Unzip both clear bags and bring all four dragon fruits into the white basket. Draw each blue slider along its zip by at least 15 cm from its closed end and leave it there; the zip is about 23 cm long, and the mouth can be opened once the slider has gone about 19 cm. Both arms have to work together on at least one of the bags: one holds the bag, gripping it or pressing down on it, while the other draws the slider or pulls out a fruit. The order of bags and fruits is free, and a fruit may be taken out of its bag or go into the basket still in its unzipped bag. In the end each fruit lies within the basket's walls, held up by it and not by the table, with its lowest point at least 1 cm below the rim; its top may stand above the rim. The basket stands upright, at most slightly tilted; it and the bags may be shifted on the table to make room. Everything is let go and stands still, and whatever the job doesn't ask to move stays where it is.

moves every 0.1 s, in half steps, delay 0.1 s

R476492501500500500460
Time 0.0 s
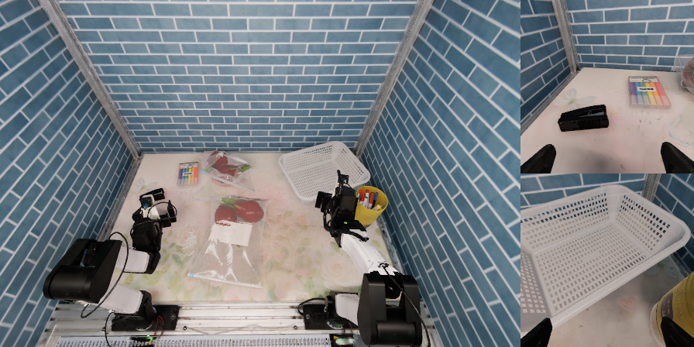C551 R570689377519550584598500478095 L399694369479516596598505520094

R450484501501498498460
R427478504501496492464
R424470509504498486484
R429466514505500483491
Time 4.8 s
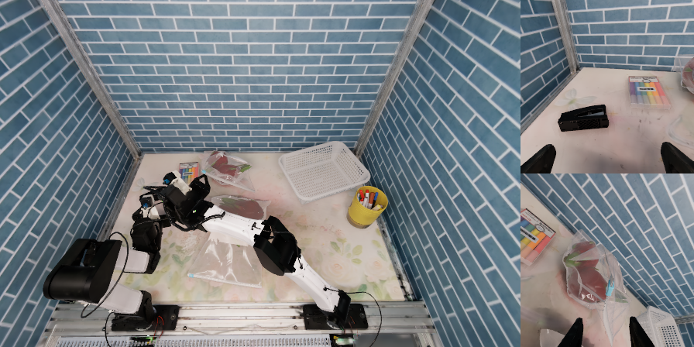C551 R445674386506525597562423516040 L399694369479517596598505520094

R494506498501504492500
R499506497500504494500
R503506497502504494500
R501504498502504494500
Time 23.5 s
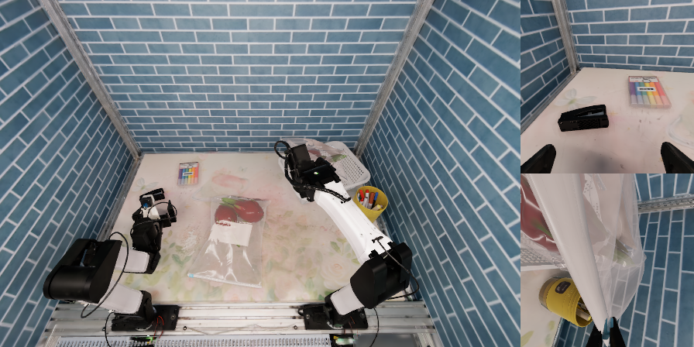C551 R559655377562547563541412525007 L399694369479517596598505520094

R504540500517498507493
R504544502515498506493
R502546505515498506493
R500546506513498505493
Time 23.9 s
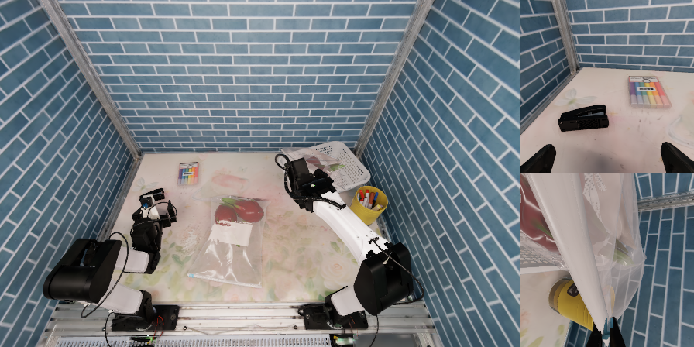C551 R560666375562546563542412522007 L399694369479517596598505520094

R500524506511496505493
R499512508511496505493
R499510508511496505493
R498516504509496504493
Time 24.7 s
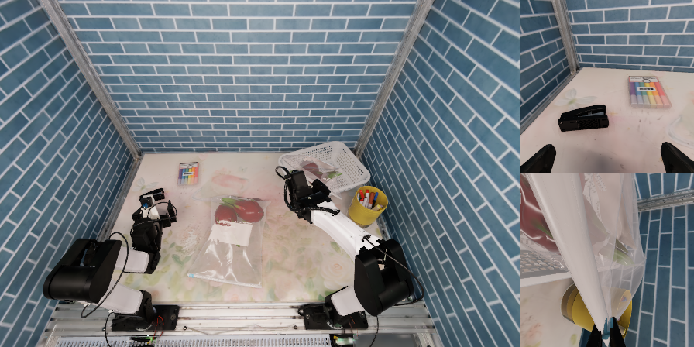C551 R561676376562544565543412519007 L399694369479517596598505520094

R500514500
R500518500
R500516500
R499512497
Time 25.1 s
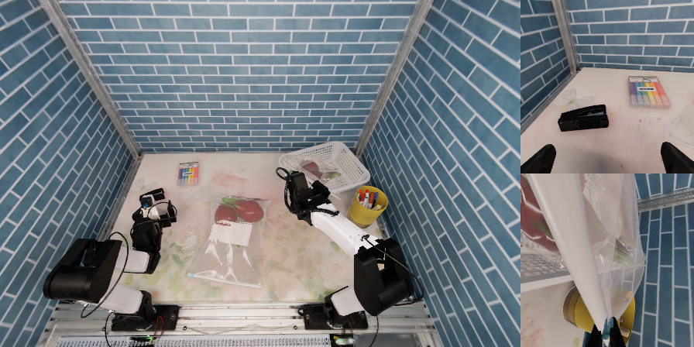C551 R561677376562543566544412516007 L399694369479517596598505520094

R499510497496496500493
R499508497496496500493
R499508497496496500493
R499508497496496500493
R499508497496496500493
R499508497496496500493
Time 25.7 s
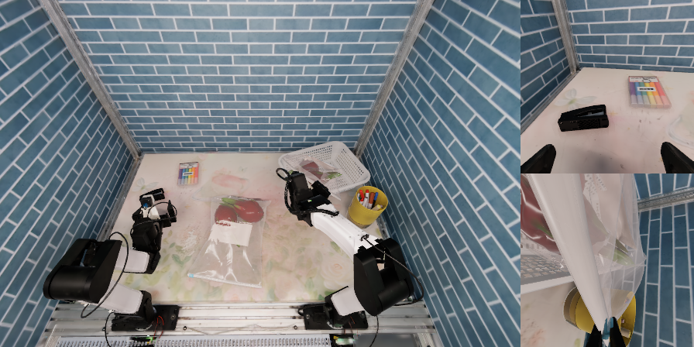C551 R561677376562543566544412516007 L399694369479517596598505520094

R499506497496496500493
R497506497496496500493
R497506497496496500493
R497506497494496498493
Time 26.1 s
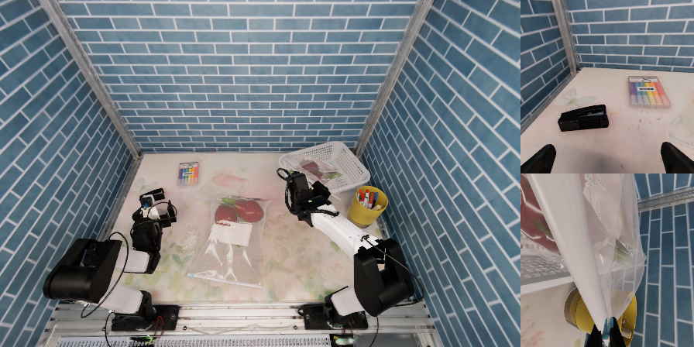C551 R561678376561543566545412516007 L399694369479517596598505520094

R497506497496496498493
R496506498
R496506498
R498506499
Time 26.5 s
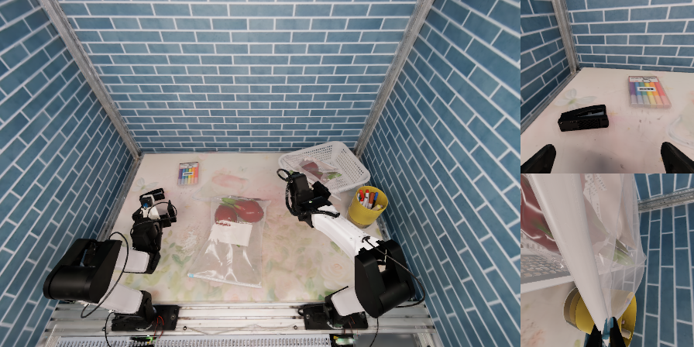C551 R561678376561543567544412516007 L399694369479517596598505520094

R501504498
R501504498
R499504497
R499504497
R501504498
R501504498
R501504498
R501504498
R501504498
R501504498496500498521 L505494504495506502460
R501504498498500499521 L510488508491514505460
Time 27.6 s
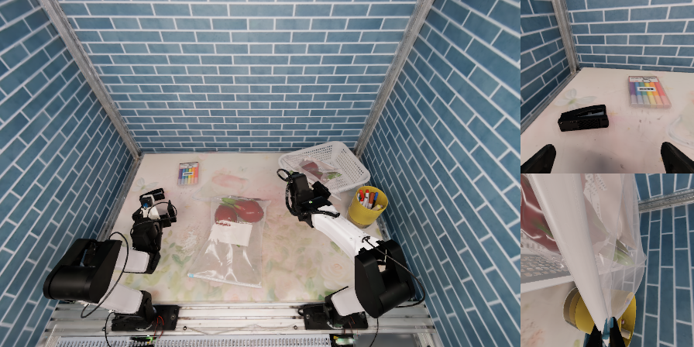C551 R561678376560544567544412519011 L399695369479517596598505520075

R485490483500502500517 L518474514485526509475
R470466472508504501500 L524466521479534513495
R448466463509508510500 L532474518474538515500
R439464459512514518500 L537492511470538515500
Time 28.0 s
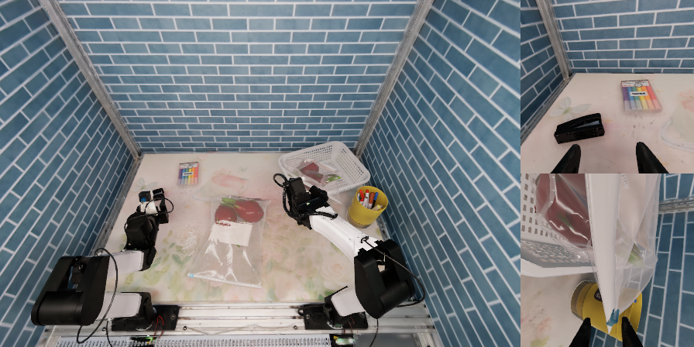C551 R556681371558549565541414529027 L400685372490518598599509508051

R441468460514520523500 L535512504466536514500
R442492458509524525500 L535514500468534515500
R442512458504524526500 L533502499472534514500
R439518459504524528500 L536492498475534513500
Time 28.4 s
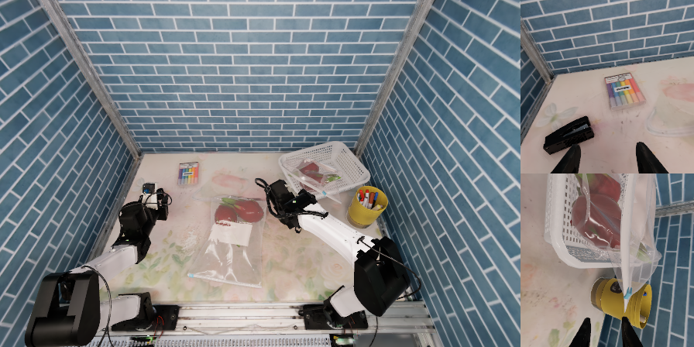C551 R544680365554556563552419527027 L404685373505531595598515490051

R460508472506522522500 L526492496483524510500
R455504472507522525500 L526494494483524510500
R445506470506522526500 L530496491482526512500
R427510467505520530500 L535484493482530512500
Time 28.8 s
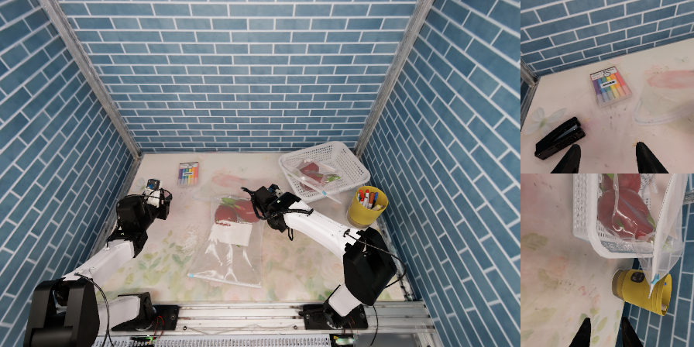C551 R536683359553563558561425525027 L408684373514540590596517477051

R445508477505516524500 L528482495487522510500
R447508476503520525500 L532484492487524510500
R442508473502520527500 L535490489485526511500
R424512470502520531500 L541486491485530511500
